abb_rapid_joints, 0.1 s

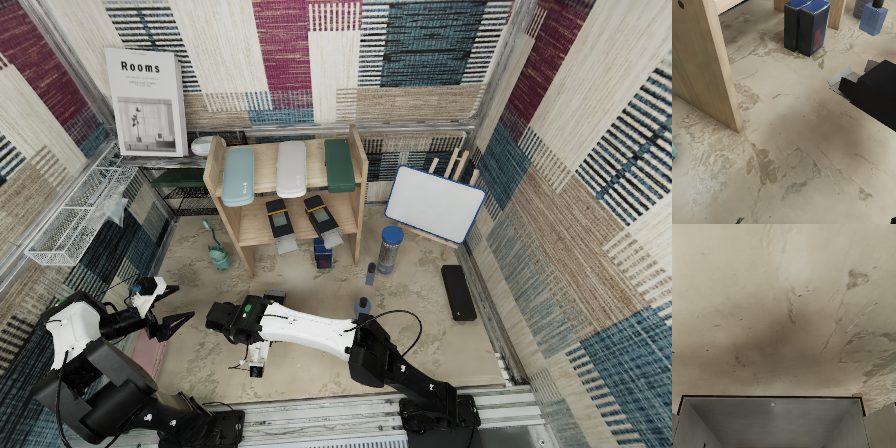R joints 73 135 130 -76 23 -104, 219 142 115, 40 2 -91, 10 99 6, 61. L joints 48 87 66 -87 65 111, 256 353 208, 56 -71 -42, -79 -62 0, 92. Camera -83 -31 900, 64 -4 -77, -6 -100 0
T_ROB_R: MoveAbsJ [72.7,135.3,130.3,-75.8,23.1,-103.9], vmax, fine, tool0;
T_ROB_R: g_MoveTo 61.4;
T_ROB_L: MoveAbsJ [47.7,86.6,65.6,-87.2,64.8,111.0], vmax, fine, tool0;
T_ROB_L: g_MoveTo 92.4;

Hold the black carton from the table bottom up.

T_ROB_R: MoveAbsJ [68.9,120.4,112.5,-64.7,17.1,-89.2], vmax, fine, tool0;
T_ROB_R: g_MoveTo 58.1;
